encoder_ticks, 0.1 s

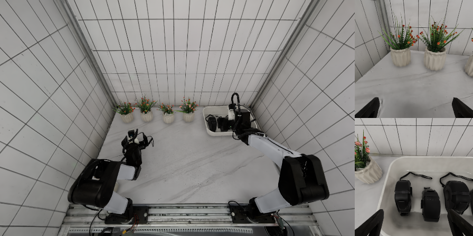R joints 7 93 60 -1 0 4, 470 -243 161, 83 10 -55, 10 -99 -3, 88. L joints -7 92 17 63 -24 -2, 382 316 111, 95 26 -18, 26 -97 -3, 93. Camera -53 61 796, 65 0 -76, 0 -100 0
2133,3103,2734,2037,2050,2088,88,1963,3091,2245,2770,1778,2026,93

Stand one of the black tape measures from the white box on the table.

2162,3296,3047,1690,2073,2111,75,1963,3091,2245,2770,1778,2026,93
